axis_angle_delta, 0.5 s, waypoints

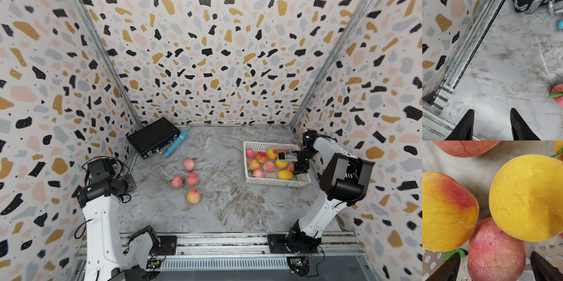R 354 -429 65, 1 -2 -100, 96 -28 1, 80. L 199 421 175, 42 24 -87, 51 -86 1, 40. Camera -57 65 790, 64 -2 -77, -1 -100 2

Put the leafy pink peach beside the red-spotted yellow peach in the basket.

right position: -0.6 1.1 4.8; rotation: 0.75 0.55 0.37 1.2; gripper: 8.1
left position: 0.0 0.0 0.0; rotation: -0.33 0.00 0.94 0.1; gripper: 4.0
